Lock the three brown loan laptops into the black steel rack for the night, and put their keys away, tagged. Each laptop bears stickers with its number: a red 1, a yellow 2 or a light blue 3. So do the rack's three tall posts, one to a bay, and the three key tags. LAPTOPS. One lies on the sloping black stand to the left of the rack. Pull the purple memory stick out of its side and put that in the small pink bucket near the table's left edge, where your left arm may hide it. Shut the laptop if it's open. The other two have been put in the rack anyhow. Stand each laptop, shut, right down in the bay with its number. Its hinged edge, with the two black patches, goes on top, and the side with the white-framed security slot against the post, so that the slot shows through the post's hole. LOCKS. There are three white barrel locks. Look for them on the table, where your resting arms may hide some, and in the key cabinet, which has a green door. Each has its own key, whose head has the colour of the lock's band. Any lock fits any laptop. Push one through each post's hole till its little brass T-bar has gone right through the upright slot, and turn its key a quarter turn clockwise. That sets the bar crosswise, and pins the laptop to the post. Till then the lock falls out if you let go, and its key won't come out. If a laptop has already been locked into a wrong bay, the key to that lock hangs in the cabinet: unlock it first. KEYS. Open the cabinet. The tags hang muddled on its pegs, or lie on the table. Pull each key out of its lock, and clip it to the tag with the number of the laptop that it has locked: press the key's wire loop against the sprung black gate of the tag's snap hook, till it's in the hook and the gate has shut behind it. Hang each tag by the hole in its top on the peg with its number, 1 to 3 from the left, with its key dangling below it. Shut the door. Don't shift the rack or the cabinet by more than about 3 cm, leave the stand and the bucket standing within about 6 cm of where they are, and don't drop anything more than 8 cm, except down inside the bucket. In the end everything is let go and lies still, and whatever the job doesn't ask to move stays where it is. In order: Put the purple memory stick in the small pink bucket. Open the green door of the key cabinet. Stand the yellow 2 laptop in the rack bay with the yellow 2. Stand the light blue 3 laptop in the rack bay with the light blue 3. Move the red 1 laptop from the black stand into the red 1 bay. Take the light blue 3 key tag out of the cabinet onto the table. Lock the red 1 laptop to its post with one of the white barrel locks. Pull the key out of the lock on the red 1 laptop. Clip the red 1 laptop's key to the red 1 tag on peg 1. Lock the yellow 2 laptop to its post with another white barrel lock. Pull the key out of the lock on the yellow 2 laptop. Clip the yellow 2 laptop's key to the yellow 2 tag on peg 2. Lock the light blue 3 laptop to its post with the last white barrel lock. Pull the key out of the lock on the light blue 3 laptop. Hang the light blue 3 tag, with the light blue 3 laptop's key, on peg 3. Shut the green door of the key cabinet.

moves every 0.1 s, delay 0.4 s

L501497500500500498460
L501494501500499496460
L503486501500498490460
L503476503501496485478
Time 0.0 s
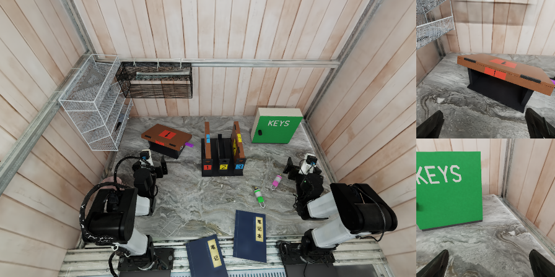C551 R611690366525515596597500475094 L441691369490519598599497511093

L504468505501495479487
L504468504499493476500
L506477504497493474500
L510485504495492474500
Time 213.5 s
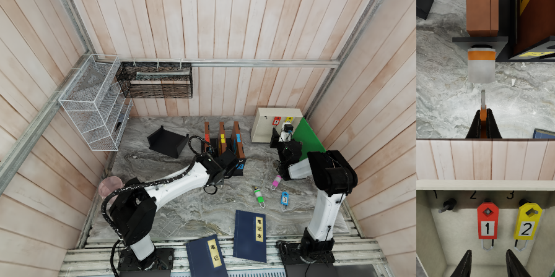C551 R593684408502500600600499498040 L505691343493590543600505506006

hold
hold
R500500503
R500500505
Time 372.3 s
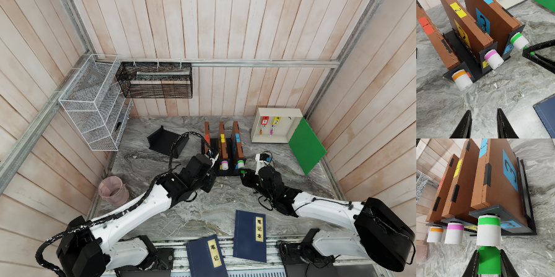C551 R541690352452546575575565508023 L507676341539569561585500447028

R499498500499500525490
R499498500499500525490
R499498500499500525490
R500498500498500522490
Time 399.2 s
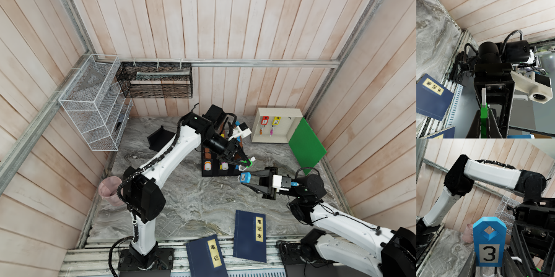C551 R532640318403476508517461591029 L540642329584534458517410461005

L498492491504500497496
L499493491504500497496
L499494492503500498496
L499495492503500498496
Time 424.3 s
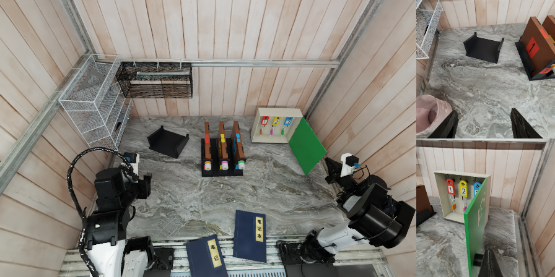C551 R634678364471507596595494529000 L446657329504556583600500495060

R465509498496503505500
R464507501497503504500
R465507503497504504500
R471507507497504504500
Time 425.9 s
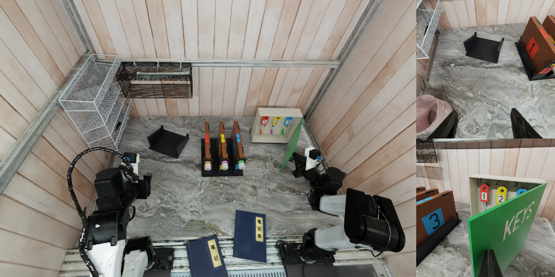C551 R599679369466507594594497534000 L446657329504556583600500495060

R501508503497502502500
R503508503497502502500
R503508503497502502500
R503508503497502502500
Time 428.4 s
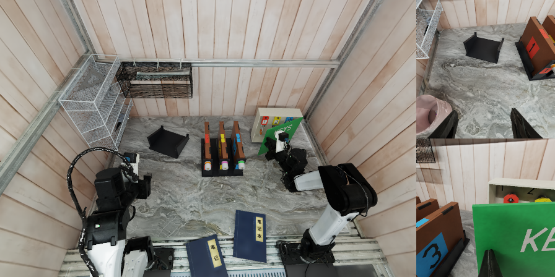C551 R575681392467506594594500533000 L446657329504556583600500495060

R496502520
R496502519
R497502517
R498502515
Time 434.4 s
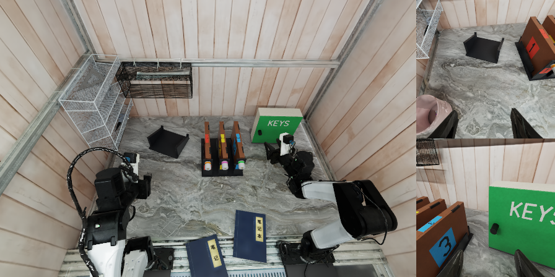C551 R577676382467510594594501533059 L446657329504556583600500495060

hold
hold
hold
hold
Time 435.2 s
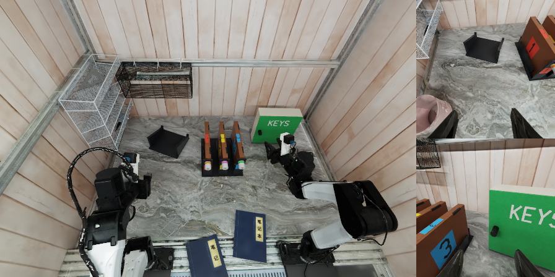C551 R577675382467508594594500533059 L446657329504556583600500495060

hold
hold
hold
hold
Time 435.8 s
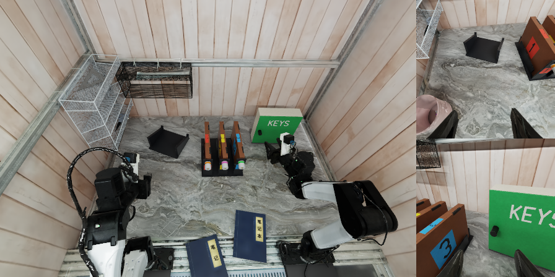C551 R577675382467508594594500533059 L446657329504556583600500495060

done
